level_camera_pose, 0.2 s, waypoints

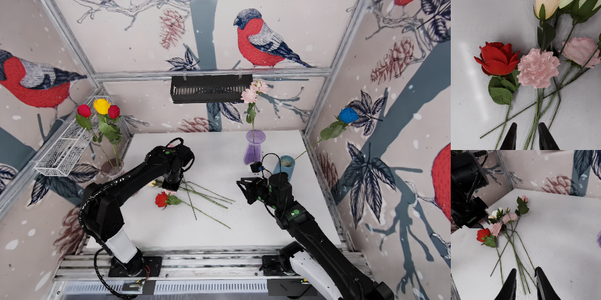R 48 642 371, -69 33 65, 72 26 64, 23. L -251 744 417, -22 96 14, 17 -11 98, 24. Camera 871, -2 77 64, 100 2 0
R512661343431533565572526564023 L437686354478596514517489598024

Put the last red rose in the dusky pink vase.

R512661343431533565573526564024 L440695349484599499506502600023
